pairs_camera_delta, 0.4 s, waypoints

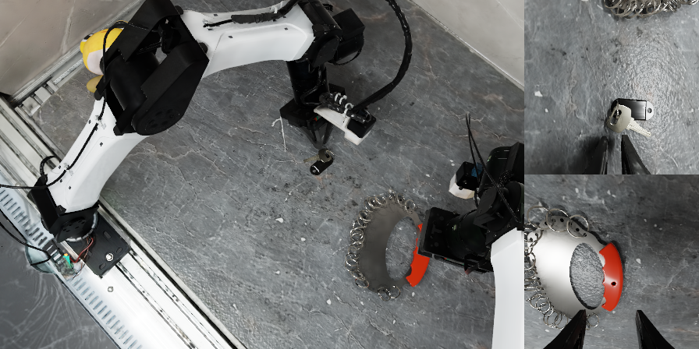R 276 113 669, -1 28 96, 95 29 -7, 46. L 104 -65 771, 23 71 66, -69 60 -40, 15. Camera 750, 0 -26 -97

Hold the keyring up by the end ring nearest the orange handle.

R: position x=+0 y=+0 z=+0 grip=-1 | L: position x=+7 y=+0 z=-22 rotation rx=-1.0 ry=+7.2 rz=+0.8 grip=-1
